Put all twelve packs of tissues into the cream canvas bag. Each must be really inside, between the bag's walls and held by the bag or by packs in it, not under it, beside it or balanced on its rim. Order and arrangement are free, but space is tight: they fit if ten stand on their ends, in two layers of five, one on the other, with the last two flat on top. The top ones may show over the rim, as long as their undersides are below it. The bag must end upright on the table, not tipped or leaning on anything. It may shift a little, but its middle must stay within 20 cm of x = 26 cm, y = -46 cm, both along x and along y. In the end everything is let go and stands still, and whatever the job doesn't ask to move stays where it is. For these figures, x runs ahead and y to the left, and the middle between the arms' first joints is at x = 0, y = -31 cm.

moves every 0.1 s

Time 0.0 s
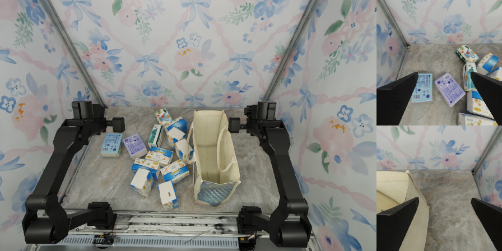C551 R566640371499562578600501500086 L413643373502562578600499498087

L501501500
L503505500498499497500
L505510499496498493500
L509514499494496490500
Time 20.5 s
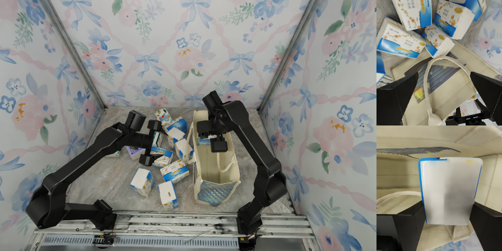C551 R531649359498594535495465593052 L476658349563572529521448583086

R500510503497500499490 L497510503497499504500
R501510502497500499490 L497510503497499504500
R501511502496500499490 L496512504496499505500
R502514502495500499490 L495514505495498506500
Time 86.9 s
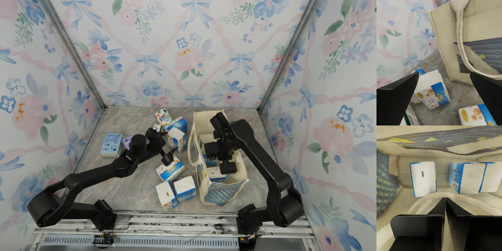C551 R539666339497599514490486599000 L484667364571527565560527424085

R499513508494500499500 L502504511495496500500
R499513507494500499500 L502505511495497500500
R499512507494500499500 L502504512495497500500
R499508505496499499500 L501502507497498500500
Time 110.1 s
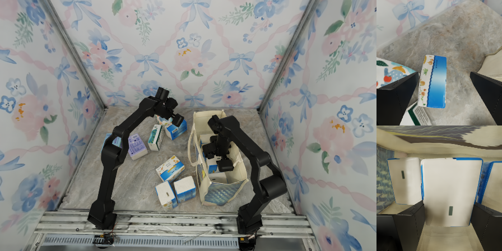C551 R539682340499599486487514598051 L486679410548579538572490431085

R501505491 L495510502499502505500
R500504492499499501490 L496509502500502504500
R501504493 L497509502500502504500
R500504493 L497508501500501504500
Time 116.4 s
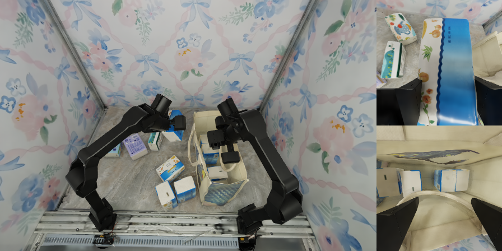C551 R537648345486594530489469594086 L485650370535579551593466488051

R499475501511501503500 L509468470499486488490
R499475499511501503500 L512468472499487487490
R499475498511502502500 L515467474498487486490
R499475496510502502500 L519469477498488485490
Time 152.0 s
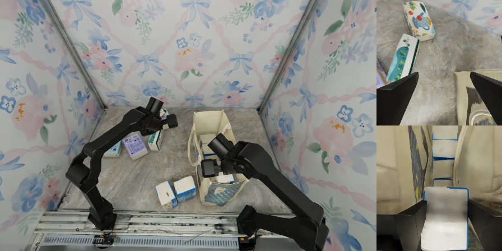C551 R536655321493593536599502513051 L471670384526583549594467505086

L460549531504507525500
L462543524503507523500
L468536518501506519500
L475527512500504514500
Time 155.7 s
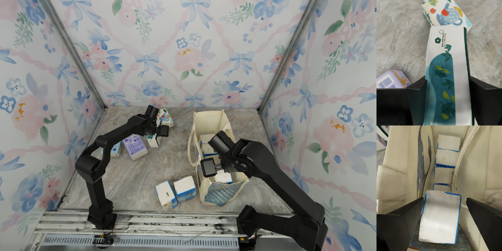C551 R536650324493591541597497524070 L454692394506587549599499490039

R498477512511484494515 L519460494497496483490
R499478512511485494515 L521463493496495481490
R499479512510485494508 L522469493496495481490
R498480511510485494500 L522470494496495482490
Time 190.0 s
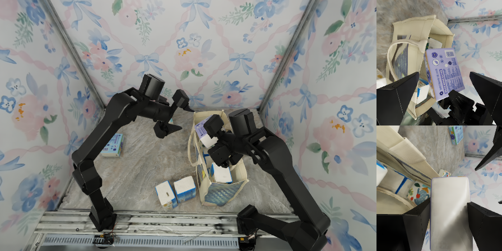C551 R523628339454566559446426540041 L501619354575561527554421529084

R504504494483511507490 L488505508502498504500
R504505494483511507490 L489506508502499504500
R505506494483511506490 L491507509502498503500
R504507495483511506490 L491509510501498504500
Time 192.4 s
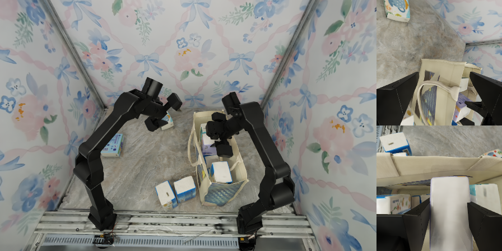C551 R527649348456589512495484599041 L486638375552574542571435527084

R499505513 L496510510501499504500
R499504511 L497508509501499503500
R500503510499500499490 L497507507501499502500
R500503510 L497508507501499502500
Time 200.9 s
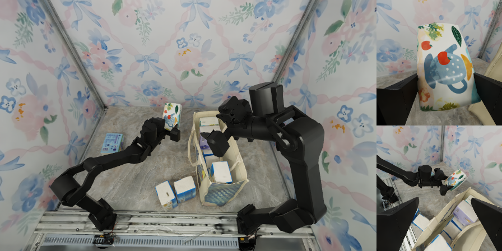C551 R519600332435556551560497580086 L479660388540520589592495460075

hold
L505490486507504501490
L509480473514509501490
L512477465517512502490
L512477465517511502490
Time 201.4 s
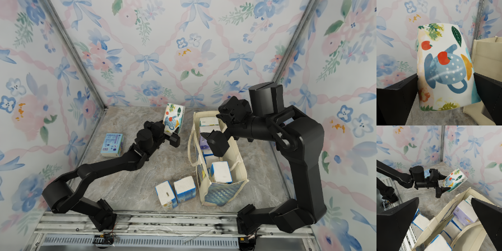C551 R519600332435556551560497580086 L482654380549507587587502451074

L512477466517510501490
L513476467517511501490
L515476467518511502490
L515477467518510502490
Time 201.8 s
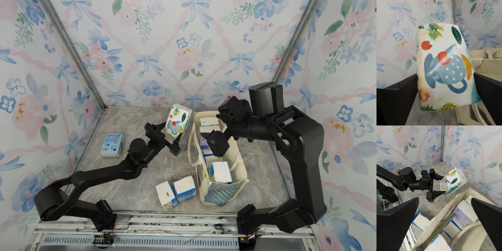C551 R519600332435556551560497580086 L488643365563486576577519440074

L516476468518510501490
L516474470519510501490
L517476472518510501490
L517478474518509501490
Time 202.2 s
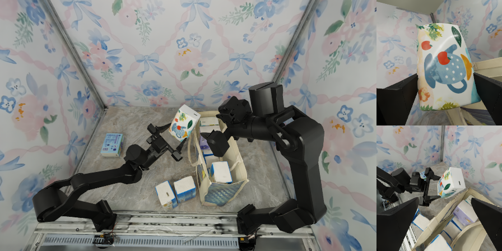C551 R519600332435556551560497580086 L495632353573469561568535436074

L520481477517508501490
L522481478517508500490
L517488486512506500490
L510494493507503500490
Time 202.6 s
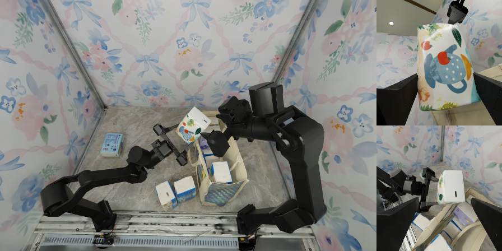C551 R519600332435556551560497580086 L502626346578458546562547437074

L506498496504502501490
L506498497503501500490
L506497496503501500490
L505498496503502500490
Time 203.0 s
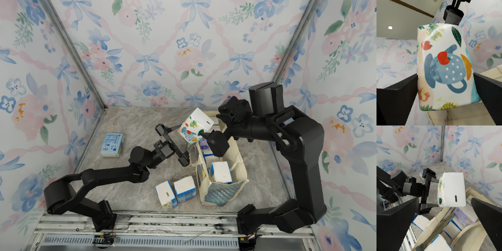C551 R519600332435556551560497580086 L504625345579456543561550438074

L504498497503501500490
L503499498503501500490
L503499498
L504499498502501500490
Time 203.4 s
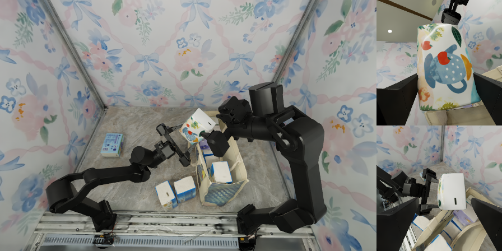C551 R519600332435556551560497580086 L505624344580455540560552439074

L505499498502501500490
L504499498503501500490
L504499498503501500490
L504499498503501501490
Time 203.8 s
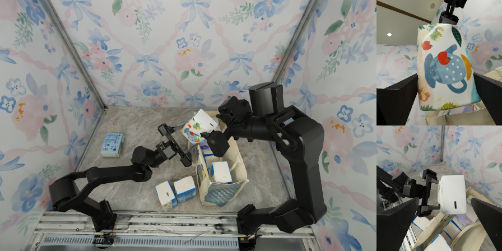C551 R519600332435556551560497580086 L507623343580453537559554440074

L504499497502501500490
L504499497502501500490
L504499497502501500490
L502500499
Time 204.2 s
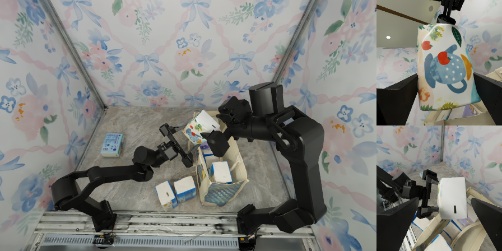C551 R519600332435556551560497580086 L508623342581452535559556441074

hold
hold
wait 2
R500501505
R500504509
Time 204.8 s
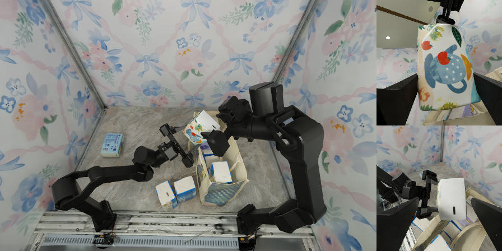C551 R519600333435556551560497580086 L509623342581452535558556441074

R499505511
R499504510
R500504509
R500503507
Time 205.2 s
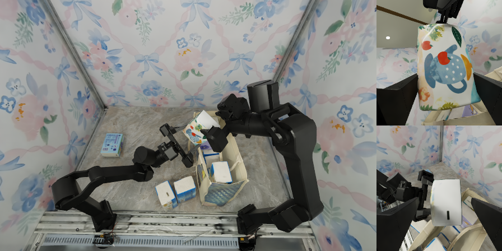C551 R519602337435556551560497580086 L509623342581452535558556441074

R498504505
R496504504
R496504504
R496503504
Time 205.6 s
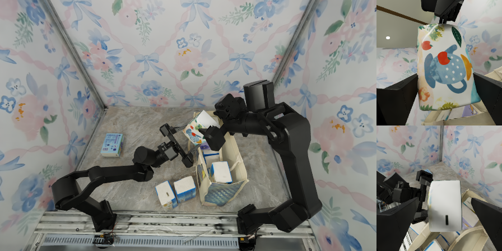C551 R517603338435556551560497580086 L509623342581452535558556441074

R497503502
R497503503
R497503503
R497503502
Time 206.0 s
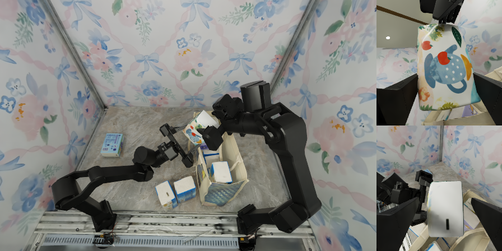C551 R516604339435556551560497580086 L509623342581452535558556441074

R497503503
R497502503
R497502503
R497503503
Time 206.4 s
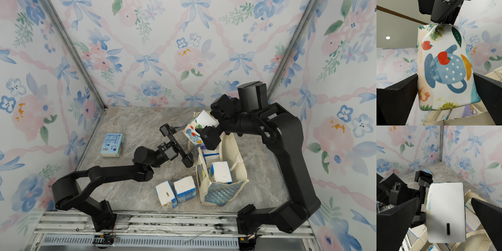C551 R515605340435556551560497580086 L509623342581452535558556441074

R498503503
R497504503
R498503502
R499501501500500500460
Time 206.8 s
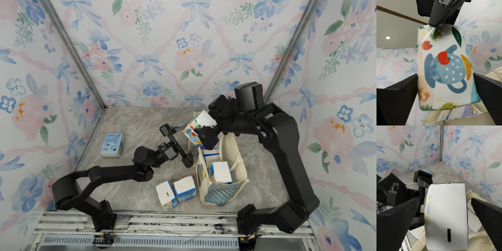C551 R514607341435556551560497580078 L509623342581452535558556441074

R500499500500500500460
R500499500500500500460
R500500500500500500460
R500500500500500500460
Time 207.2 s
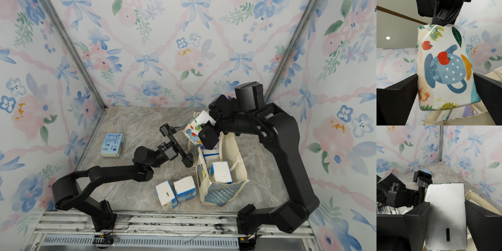C551 R514606341435556551560497580040 L509623342581452535558556441074

R500500500500500500461
R500500500500500500461
R500501500500500500461
hold
hold
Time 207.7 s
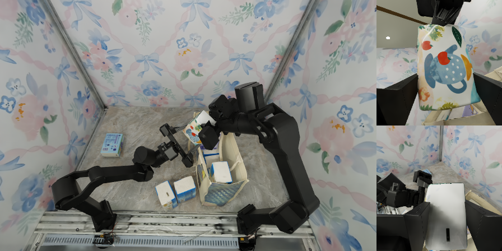C551 R514606341435556551560497580040 L509623342581452535558556441074

hold
hold
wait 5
L500500500500500500514
L500499500500501500513
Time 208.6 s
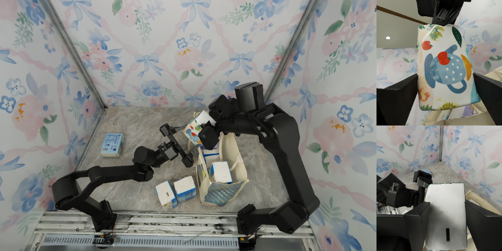C551 R514606341435556551560497580039 L509623342581452535558556441080

L500500500500500500512
hold
hold
hold
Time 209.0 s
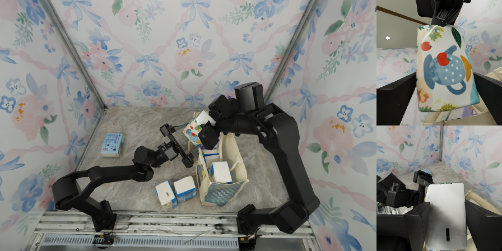C551 R514607341435556551560497580039 L509623342581452534558556441085

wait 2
L495503499
L491506497
L493505497
R505504499503499495490 L493504497
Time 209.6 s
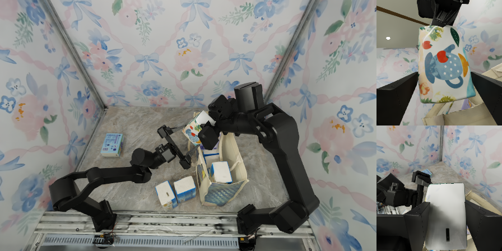C551 R514607341435556551559496580039 L506625341581452534558556441085

R509508498506497491490 L490506495
R512510498507497489490 L488508494
R508506499504498493490 L493504496
R507505498505498493490 L493505497
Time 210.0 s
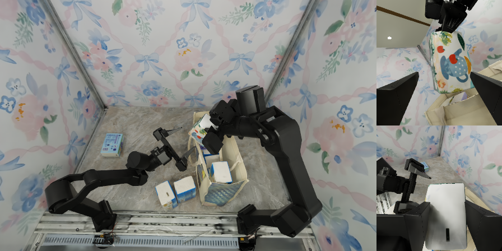C551 R518610340440560553555483582039 L502627339580452535559556442085

R509508498506496491490 L490506497499500501500
R511511498507495489490 L489508496
R508506499504498493490 L493505498
R506506498503497494490 L493506499497500501500
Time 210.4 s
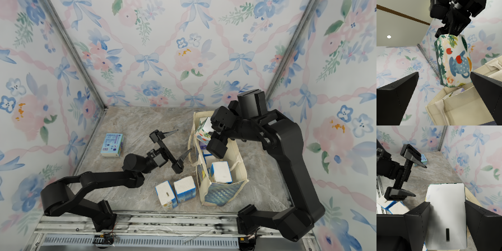C551 R521613339444563554548471583039 L499629338581453536558556441085

R508509498504496492490 L489506500496499502500
R508509498505496491490 L490507500496500502500
R507510497504495490490 L490507501496499502500
R507511497503494490490 L489508501495499502500
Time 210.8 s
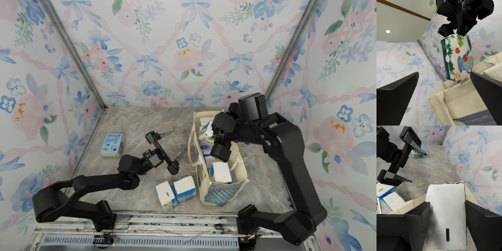C551 R524617338449567554539462584039 L494632339582457539558554438085

R508512497503493490490 L487509502494499502500
R506509499502496493490 L491505501496499501500
R504509498501495493490 L492506501495499502500
R504512497500494492490 L490507503494498502500
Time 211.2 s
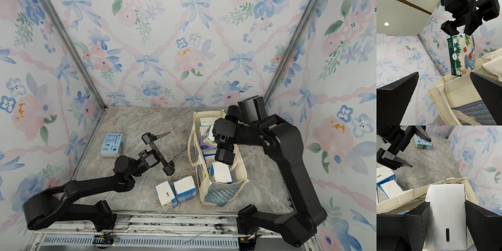C551 R527621337452571552528456586039 L490634339582462544558551436085

R505515497500493492490 L488508504494498503500
R502510499500495495490 L492505502496499502500
R501509499498495496490 L493505502495499501500
R502511499497494496490 L491507503494499502500
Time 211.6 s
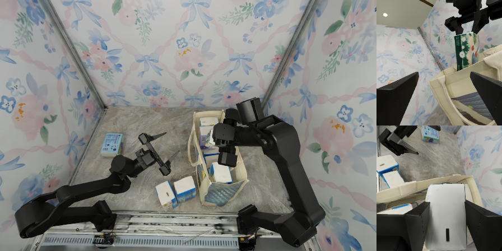C551 R528625337454575547518456588039 L486637341581468548558547434085

R503515499496493495490 L489509504493498503500
R502515499497493494490 L489509504493498503500
R501511499497494496490 L491507503494499502500
R501511500496495497490 L491506504494499502500
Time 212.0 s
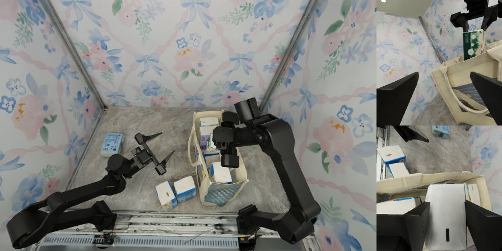C551 R529630336455580540508459591039 L482640343581475553559544432085

R500513501495496498490 L490507504493498502500
R500515500494495498490 L489508505492497503500
R500515501494495498490 L488508506493497502500
R500511500496496499490 L492506504495498502500
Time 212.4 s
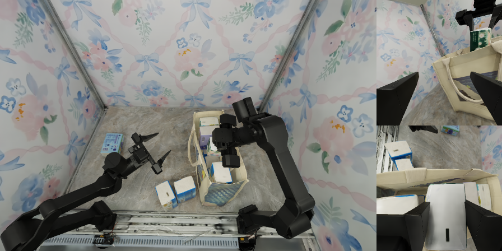C551 R529635336455584531501466594039 L478643345580483558560539430085

R499511502496497499490 L492505503494499502500
R498512503494498500490 L491507504493498502500
R498514504493498500490 L489508506492497502500
R498515504493498499490 L489508506493497502500
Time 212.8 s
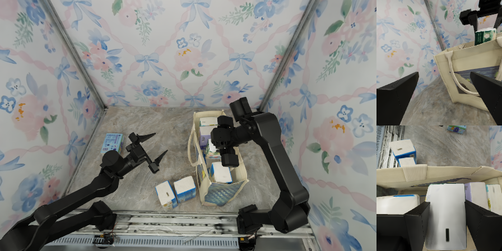C551 R529641338454586522497474597039 L473646347578492562561533428085

R498510502496498499490 L492505504495498502500
R498509505496499500490 L492505504495498502500
R497510507496499500490 L490505505493498502500
R498512508495499499490 L489507506492497502500
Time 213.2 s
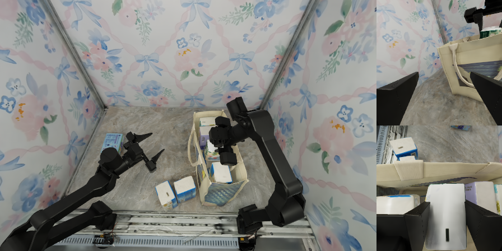C551 R528645339454587516496479598039 L470648349576498565563530428085

R498510507496499499490 L491506504493498502500
R498507507497500499490 L492506503495498502500
R499506508497500499490 L492505504495498502500
R499504508 L493505504495498501500
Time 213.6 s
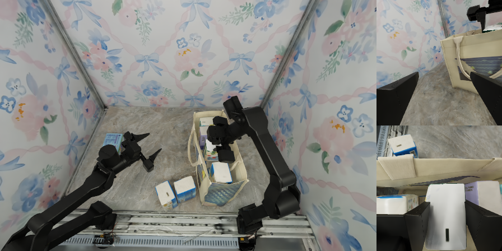C551 R527648343456589511495485599039 L466651351573507568565525428085

R499504507 L494503503496498501500
R499504506499500500490 L494503503496498501500
R499504506 L495503503497499501500
R499503504498499500490 L496502502497499501500
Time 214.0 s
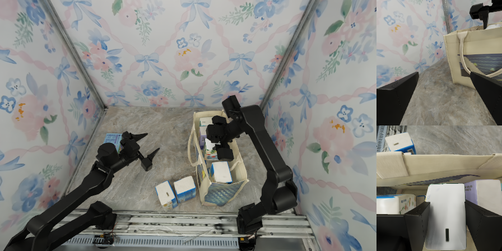C551 R527650345456589510495487599039 L463652352571512569566522428085

R499502504 L497502501
R499502504 L497502501498499501500
R499502504499500499490 L497502502497499500500
R500502504 L497502502497499500500
